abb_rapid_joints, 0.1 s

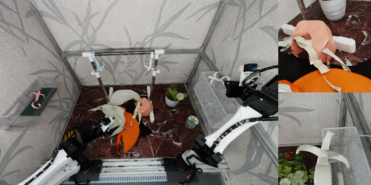R joints -57 87 127 -75 -50 -27, 274 -493 492, 93 -3 -36, -3 -100 -2, 12. L joints -37 35 27 -9 14 16, 200 103 231, 60 -74 -30, -80 -56 -22, 54. Camera -116 -52 897, 65 0 -76, -2 -100 -1
T_ROB_R: MoveAbsJ [-57.0,87.4,127.1,-75.0,-49.9,-27.3], vmax, fine, tool0;
T_ROB_R: g_MoveTo 11.8;
T_ROB_L: MoveAbsJ [-36.9,35.3,26.6,-9.2,13.8,16.5], vmax, fine, tool0;
T_ROB_L: g_MoveTo 54.4;

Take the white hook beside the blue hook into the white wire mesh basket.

T_ROB_R: MoveAbsJ [-58.6,89.5,128.4,-72.7,-48.9,-25.4], vmax, fine, tool0;
T_ROB_R: g_MoveTo 0.0;
T_ROB_L: g_MoveTo 55.1;
